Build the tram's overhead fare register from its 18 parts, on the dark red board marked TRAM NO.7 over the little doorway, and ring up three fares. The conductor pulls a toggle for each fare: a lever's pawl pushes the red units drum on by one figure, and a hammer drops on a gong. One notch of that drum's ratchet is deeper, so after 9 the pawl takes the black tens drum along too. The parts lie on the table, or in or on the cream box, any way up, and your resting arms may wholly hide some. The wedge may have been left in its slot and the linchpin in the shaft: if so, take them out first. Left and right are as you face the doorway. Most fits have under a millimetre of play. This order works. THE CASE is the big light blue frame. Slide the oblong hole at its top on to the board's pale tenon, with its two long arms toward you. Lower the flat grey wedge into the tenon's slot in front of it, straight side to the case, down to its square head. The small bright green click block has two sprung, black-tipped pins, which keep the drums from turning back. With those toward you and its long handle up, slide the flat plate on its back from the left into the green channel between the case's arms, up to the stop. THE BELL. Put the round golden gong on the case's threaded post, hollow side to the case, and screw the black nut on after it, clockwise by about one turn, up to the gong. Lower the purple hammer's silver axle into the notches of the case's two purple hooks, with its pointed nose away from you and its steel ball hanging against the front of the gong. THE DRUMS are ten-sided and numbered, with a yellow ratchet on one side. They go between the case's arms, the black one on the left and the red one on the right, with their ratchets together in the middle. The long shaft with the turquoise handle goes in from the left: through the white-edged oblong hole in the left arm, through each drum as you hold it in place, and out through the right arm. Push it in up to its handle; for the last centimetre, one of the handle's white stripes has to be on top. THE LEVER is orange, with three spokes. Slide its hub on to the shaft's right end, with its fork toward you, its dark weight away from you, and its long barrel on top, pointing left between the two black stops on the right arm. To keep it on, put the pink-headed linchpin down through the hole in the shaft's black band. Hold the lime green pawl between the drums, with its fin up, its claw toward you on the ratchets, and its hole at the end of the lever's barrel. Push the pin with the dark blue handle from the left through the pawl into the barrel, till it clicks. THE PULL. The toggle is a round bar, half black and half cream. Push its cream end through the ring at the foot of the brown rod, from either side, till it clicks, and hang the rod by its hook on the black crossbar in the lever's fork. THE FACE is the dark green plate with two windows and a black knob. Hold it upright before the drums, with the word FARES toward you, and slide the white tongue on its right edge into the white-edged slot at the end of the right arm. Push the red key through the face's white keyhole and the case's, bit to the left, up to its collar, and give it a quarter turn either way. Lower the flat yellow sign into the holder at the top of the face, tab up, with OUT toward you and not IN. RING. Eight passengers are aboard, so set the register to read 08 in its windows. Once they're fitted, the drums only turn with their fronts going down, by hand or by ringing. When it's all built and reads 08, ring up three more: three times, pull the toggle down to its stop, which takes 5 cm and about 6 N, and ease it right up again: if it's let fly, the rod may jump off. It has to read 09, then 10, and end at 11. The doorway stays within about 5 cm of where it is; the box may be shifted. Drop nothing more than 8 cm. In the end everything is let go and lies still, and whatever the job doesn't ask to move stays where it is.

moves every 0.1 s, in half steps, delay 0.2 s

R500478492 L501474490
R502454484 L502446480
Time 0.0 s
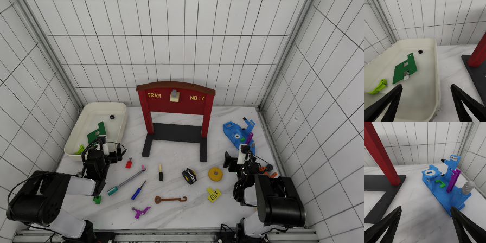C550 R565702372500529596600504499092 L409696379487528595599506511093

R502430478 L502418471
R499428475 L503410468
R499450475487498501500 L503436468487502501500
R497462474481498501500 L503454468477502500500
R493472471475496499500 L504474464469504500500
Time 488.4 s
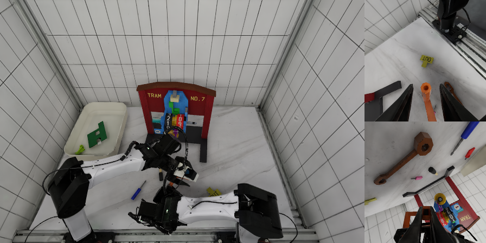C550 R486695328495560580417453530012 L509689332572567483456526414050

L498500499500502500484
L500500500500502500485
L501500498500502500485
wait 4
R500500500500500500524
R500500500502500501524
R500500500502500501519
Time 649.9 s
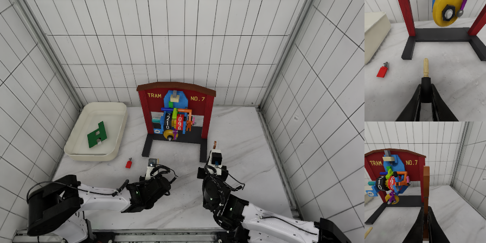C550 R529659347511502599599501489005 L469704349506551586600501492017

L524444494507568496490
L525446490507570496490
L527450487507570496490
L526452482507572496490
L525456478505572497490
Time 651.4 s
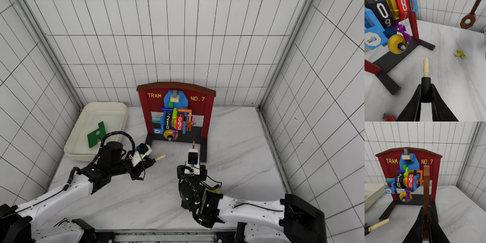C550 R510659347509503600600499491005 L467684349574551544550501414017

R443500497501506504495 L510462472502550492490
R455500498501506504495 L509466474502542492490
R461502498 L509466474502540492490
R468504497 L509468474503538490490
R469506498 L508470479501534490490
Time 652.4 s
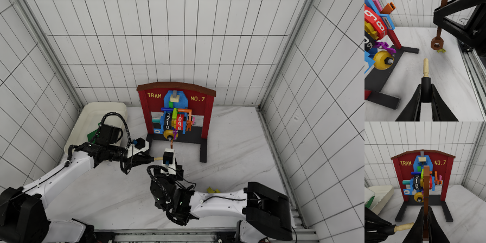C550 R490658347510502599599502489005 L466676348585552511513501401017

R497510497 L504470485501526490490
R497510497 L505472483499526489490
R495510496 L505476481499524489490
R494510498 L505476481499522489490
R496508499 L507478483499516489490
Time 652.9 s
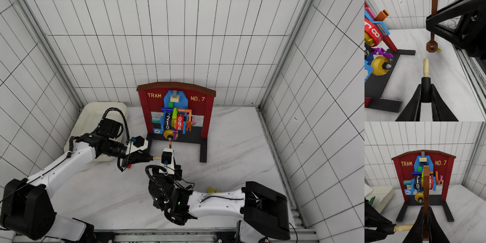C550 R489658347511502599599503489005 L466673348585552501500502400017

R498504499 L506478485499512489490
L508480488497508489490
L509482490497506489490
L508482492497506489490
L508480494497504489490
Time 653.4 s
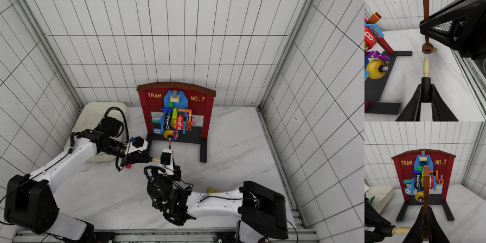C550 R489659347512502599599503488005 L465673346585553496494502400017

L507482496499504489490
L505488497500502494490
L502494499
L502496501
hold
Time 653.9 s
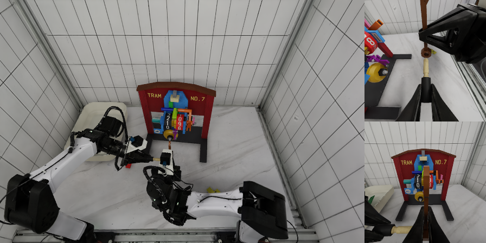C550 R489659347512502599599502488005 L466671346587549493492501400017

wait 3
L503502497498500501490
L507502496
L510502494496502501490
L509502496
L511502497495502503490
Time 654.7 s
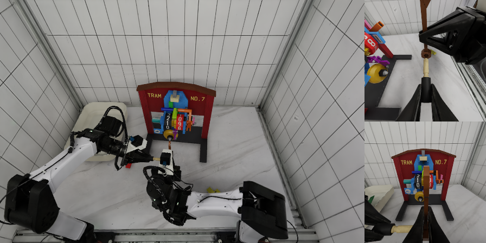C550 R489659347512502599599502488005 L467670346587548493492501400017

L514502496493502502490
L514502496493502502490
L512504495493502504490
L507504496495500503490
L505506497
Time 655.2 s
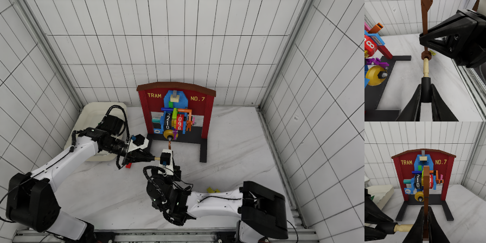C550 R489659347512502599599502488005 L468670346587548492491500400017

L503506497
L504508495
L504508495
L502508494
L501508498
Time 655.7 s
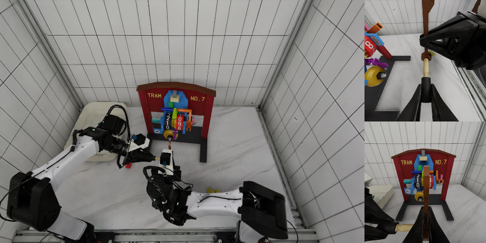C550 R489659347512502599599502488005 L469669346587548491491498400017

L499508498
L498508499
L498506499
L498504499
hold
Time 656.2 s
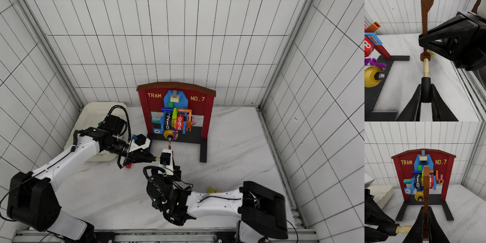C550 R489659347512502599599502488005 L469670345587548490491497400017

hold
hold
hold
hold
L499502502
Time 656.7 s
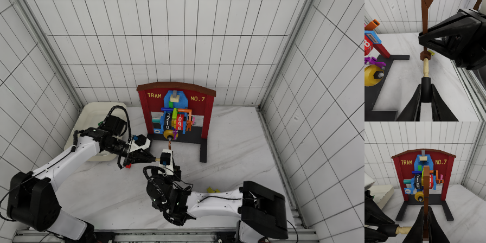C550 R489659347512502599599502488005 L469670345587549491491497400017

L499502502501502502490
hold
hold
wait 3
L501498504
L501496502
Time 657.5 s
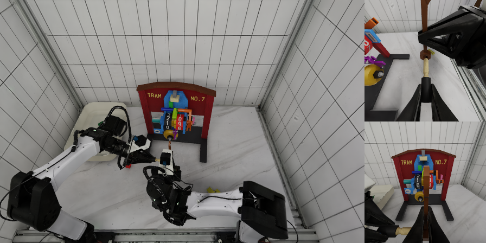C550 R489659347512502599599502488005 L469671345586550490491497400017

L501496502
hold
hold
hold
hold
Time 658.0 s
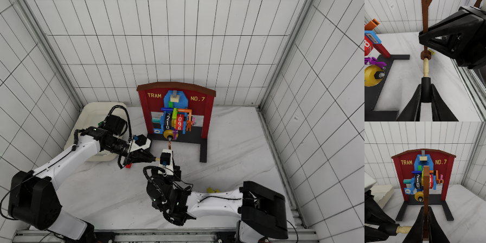C550 R489659347512502599599502488005 L469671346586550490490498401017

hold
R498500499 L504500499
R496500499500498500495 L509500498
R496500501 L511498499
R496500501500496500495 L513498499
L512498501
L513498499
L513498499
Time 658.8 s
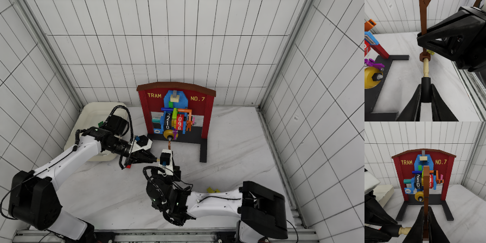C550 R488659347512502599599502488005 L470671345586550490489498401017

L513498497
L513498497
L513498497
L511498499
L509498498
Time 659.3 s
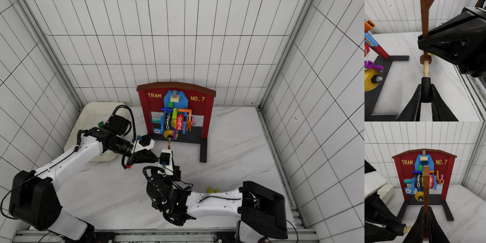C550 R488659347511502599599501489005 L472671345586551490490497401017

R502502501 L504500499
R506502500499502502495 L502500501
R506502500
R506502500
R506502500
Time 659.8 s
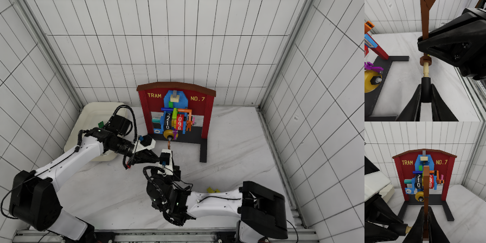C550 R488659347511502599599501489005 L473671345586551490490497401017

R506502500
R504502499
R504500499
R504500499
R504498499
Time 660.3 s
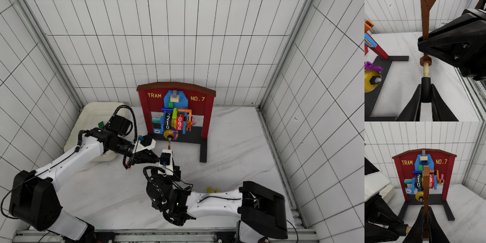C550 R488659347511502599599502489005 L473671345586551490490497401017

R504496499
R504496499 L499496502
R504496499 L499496502
R504496501
R502496501
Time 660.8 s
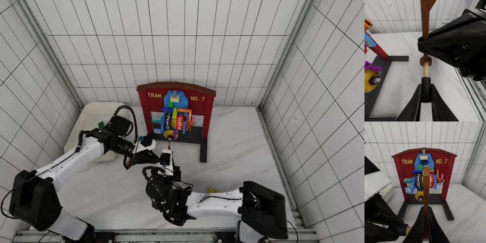C550 R488659347511503599599501489005 L474671345586551490490497401017

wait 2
L504498499
L509498498
L511498497
L513500497
L513500497
L515500498
L515500498
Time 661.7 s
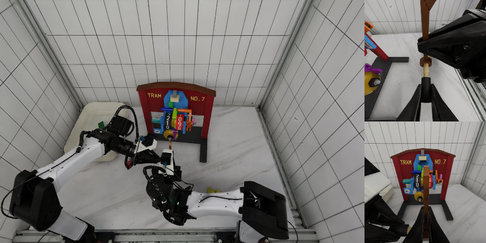C550 R489659347512502599599502488005 L475671345586550490490497401017

L515500498
L515500498
L515502498
L515502498
L515502498
